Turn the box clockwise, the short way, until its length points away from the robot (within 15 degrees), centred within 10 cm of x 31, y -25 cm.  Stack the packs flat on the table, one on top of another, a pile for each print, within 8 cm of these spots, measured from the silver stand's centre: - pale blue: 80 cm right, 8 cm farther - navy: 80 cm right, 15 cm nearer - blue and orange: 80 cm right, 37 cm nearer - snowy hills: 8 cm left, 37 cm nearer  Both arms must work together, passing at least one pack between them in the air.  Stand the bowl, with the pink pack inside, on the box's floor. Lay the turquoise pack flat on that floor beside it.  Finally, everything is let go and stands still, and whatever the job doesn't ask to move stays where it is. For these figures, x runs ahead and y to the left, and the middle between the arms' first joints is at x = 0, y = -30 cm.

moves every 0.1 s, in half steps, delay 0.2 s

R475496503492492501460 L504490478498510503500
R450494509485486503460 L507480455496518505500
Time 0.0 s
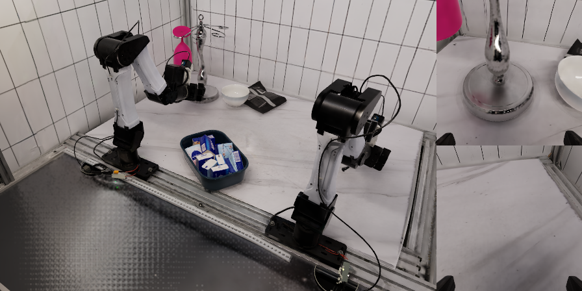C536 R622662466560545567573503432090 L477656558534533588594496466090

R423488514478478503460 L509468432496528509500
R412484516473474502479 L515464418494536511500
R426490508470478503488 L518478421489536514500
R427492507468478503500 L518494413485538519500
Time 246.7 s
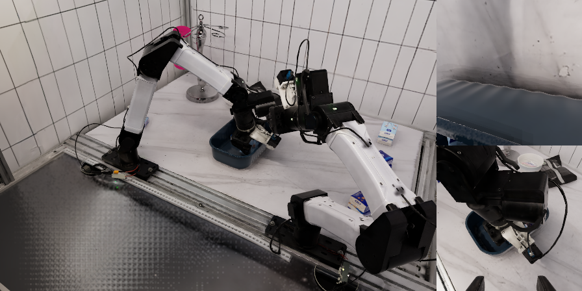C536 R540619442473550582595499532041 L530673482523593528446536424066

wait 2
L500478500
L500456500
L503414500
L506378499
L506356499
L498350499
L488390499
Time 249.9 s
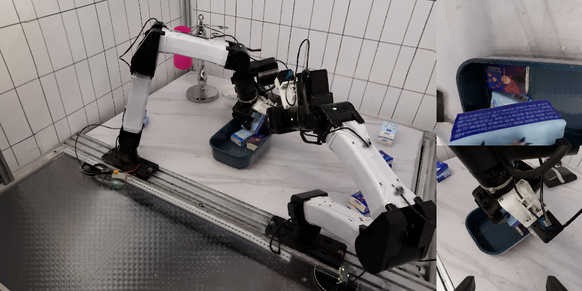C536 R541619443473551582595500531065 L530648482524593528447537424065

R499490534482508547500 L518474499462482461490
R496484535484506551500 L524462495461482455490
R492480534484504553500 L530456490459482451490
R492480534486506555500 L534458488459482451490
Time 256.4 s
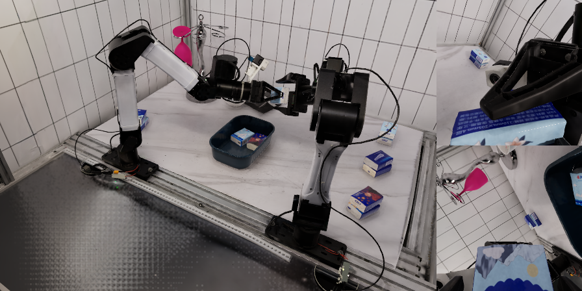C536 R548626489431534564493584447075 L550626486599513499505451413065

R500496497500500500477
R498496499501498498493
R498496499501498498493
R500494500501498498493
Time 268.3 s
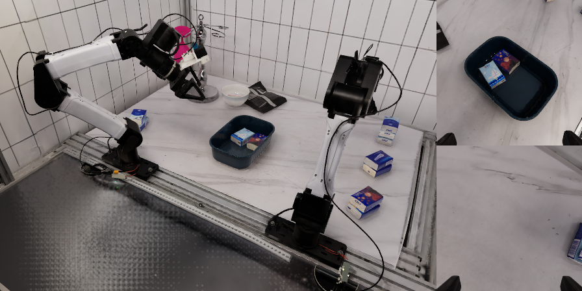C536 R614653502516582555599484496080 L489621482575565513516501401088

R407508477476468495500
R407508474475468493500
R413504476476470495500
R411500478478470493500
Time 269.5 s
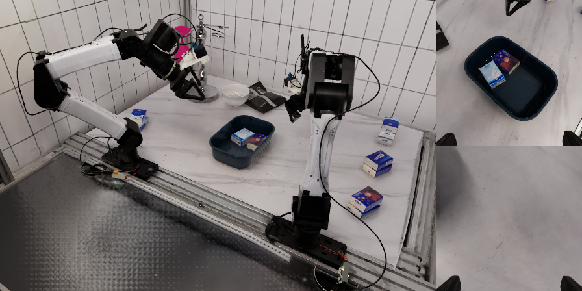C536 R573653500502594534587481546080 L489621482575565513516501401088

R418524475469470494500
R418524472469470494500
R423522472469472494500
R422524470469470494500
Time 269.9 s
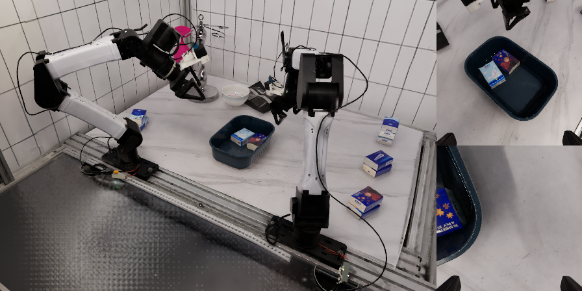C536 R559655500500597525578484560080 L489621482575565513516501401088

R428524470469472494500
R436522471471474495500
R450520469472478494500
R460520470475482493500
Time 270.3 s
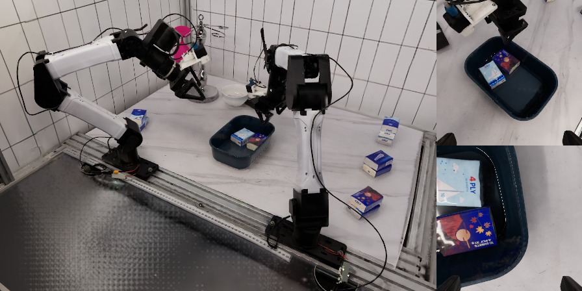C536 R546656500499599517568488572080 L489621482575565513516501401088

R469518468476486495500
R473518469478486496500
R476518472481488495500
R479518474481490495500
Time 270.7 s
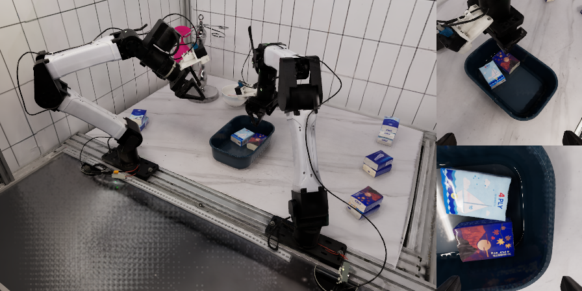C536 R539656499500599510562492578080 L489621482575565513516501401088

R481518475482490497500
R483516477482490497500
R481516475482490497500
R485516476484492495500
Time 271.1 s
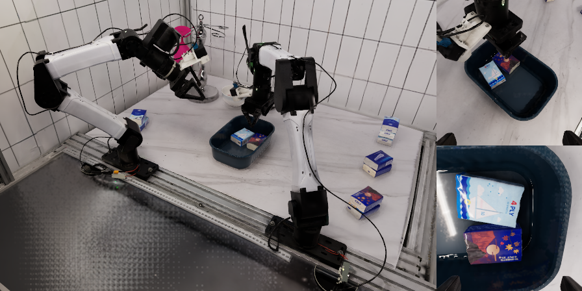C536 R536657499500600507559494581080 L489621482575565513516501401088

R491516476485494496500
R497518475485494496500
R500516477487496497500
R500516480487496497500
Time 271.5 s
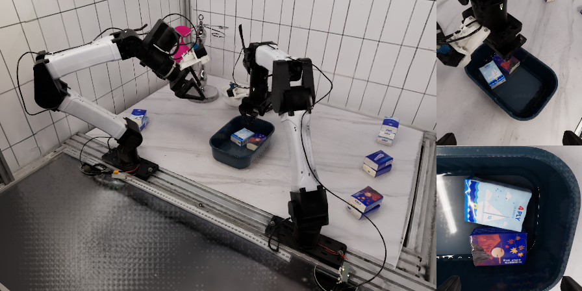C536 R534657498501600506556495582080 L489621482575565513516501401088

R500516480487496497500
R501514483490496497500
R500508487494498498500
R499502492
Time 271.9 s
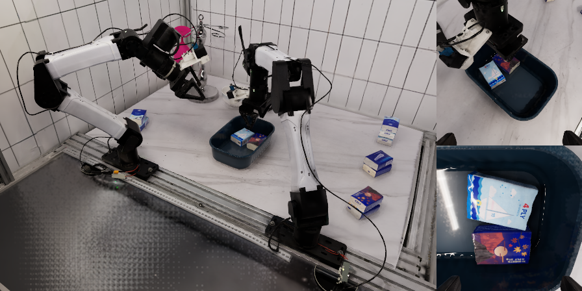C536 R534658497502600502556497583080 L489621482575565513516501401088

R499502494
R501502496
R501502496
hold
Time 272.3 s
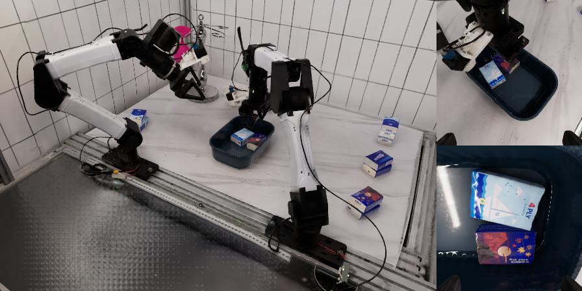C536 R534659496502600501555498584080 L489621482575565513516501401088

hold
R499496502
R500494503
R500494503
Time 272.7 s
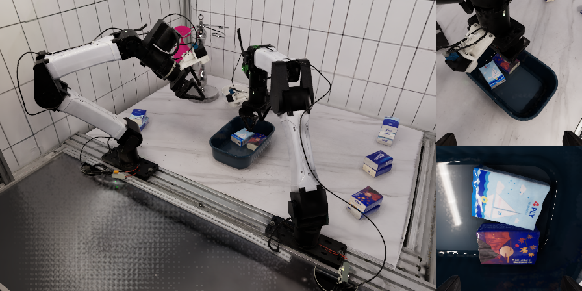C536 R534660496503600499555499584080 L489621482575565513516501401088

R499494502
R500506500
R501518496
R500538497
R499542504508502503500
R496532515512502504500
R494524521515502504500
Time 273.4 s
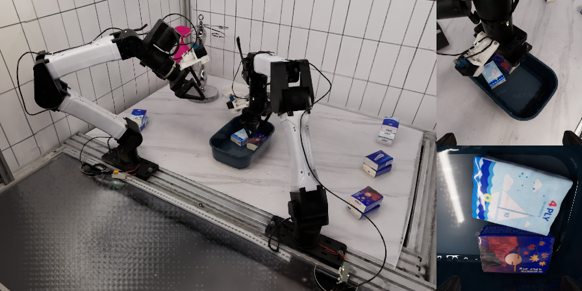C536 R535666493504600495555502584080 L489621482575565513516501401088

R495514524515502504500
R494510521512500504500
R495508516510500503500
R496506515508502503500
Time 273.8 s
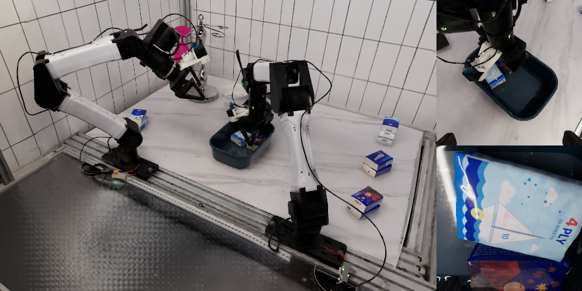C536 R535673493503600497555501584080 L489621482575565513516501401088

R497508510508502503500
R497508510506502502500
R497512508
R497506510
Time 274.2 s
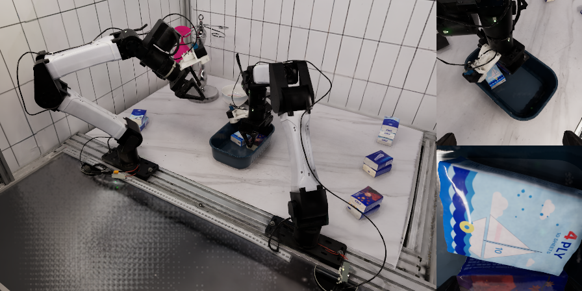C536 R535675494503600499555500584080 L489621482575565513516501401088

R498504509
R498502506
R499502504
R499502504
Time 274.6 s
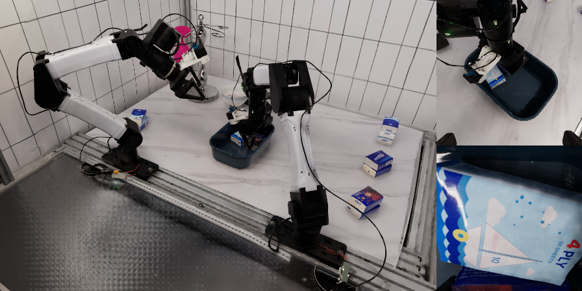C536 R535676494503600500555499584080 L489621482575565513516501401088

R499500504
R499500504
hold
hold
hold
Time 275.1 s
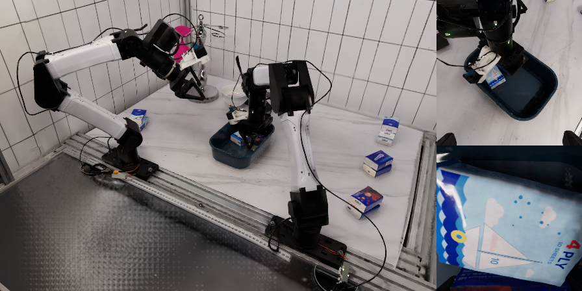C536 R535677494503600500555498584080 L489621482575565513516501401088

hold
hold
R498500499500500500476
R498500499500500500476
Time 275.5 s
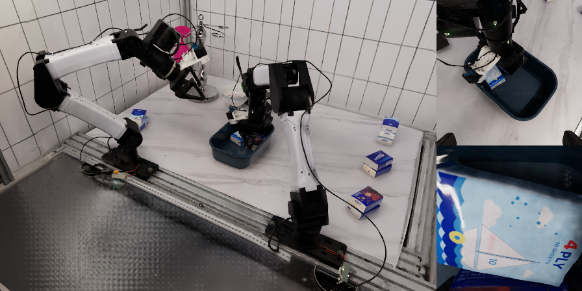C536 R535677495503600501555498583080 L489621482575565513516501401088

R498500499500500500487
R498500499500500500495
R498500499500500500495
R500500500500500500495
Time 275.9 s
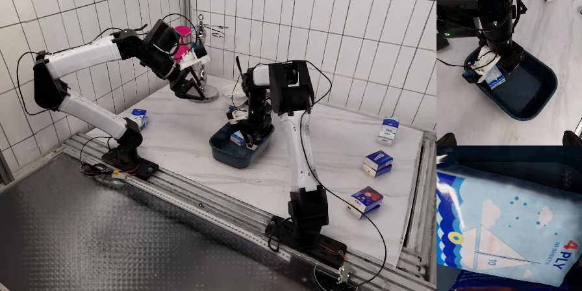C536 R535677495503600501555498583063 L489621482575565513516501401088

R500498500500500500505
hold
R498478499
R498456499
R498418499
R499382502
R499364502
R502362491
R504406478
